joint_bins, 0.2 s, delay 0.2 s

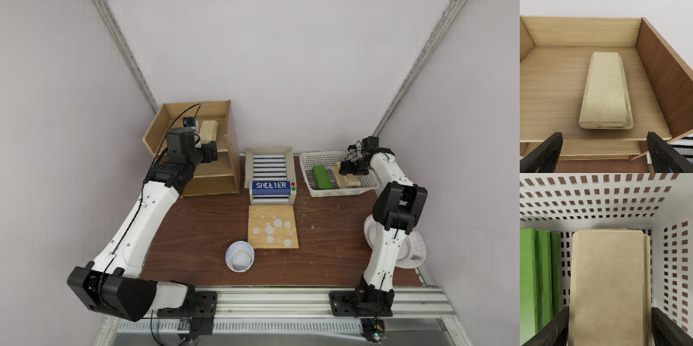R joints -13 133 120 -53 -6 -12, 544 -407 95, 41 2 -91, 1 -100 -2, 70. L joints -11 84 88 -28 -13 -6, 451 260 362, 91 5 -40, 6 -100 0, 87. Camera -42 39 795, 64 1 -77, 0 -100 -1

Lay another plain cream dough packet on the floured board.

128 128 129 127 128 128 179 128 128 128 128 128 128 248
